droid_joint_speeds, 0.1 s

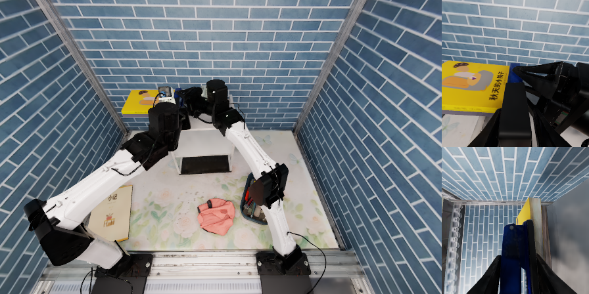R joints 32 131 144 -17 -28 85, 511 93 428, 52 85 -6, 1 -8 -100, 43. L joints -38 93 96 -15 -41 -13, 438 95 425, 99 5 -16, 6 -100 8, 44. Camera -56 -58 802, 64 -1 -77, -1 -100 1

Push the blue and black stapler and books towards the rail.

[0.00, 0.00, 0.00, 0.00, 0.00, -0.01, 1.00, -0.01, -0.01, -0.03, 0.02, 0.00, 0.01, 0.51]
